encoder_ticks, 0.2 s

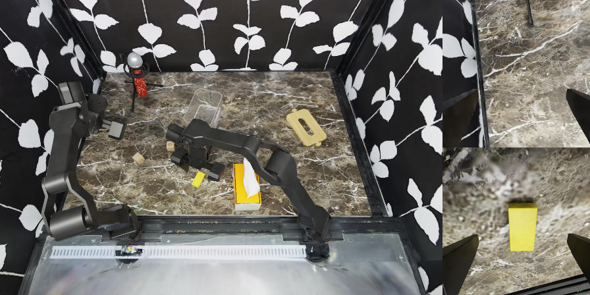R joints 60 129 106 -69 -10 84, 190 83 42, -16 7 -98, -41 -91 0, 86. L joints 18 75 64 -45 -1 33, 323 409 181, 54 18 -82, -17 -93 -31, 86. Camera -152 -13 859, 49 1 -87, 0 -100 -1
2728,3516,3259,1268,1934,3005,86,2248,2902,2781,1538,2041,2424,86

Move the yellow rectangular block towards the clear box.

2728,3514,3251,1278,1932,3004,46,2248,2902,2781,1538,2041,2424,86
